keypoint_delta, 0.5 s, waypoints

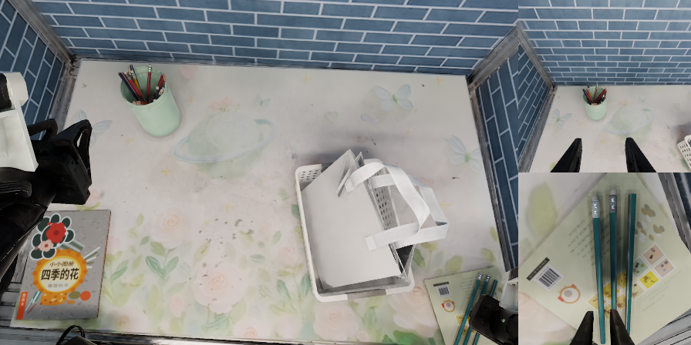R 459 741 -45, 10 99 10, 85 -3 -53, 15. L -232 364 188, 6 42 91, 100 -1 -6, 39. Camera 796, 1 94 34, 100 -1 0

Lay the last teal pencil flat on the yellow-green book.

R486444481521490533514491538 L500500500504500500495500500
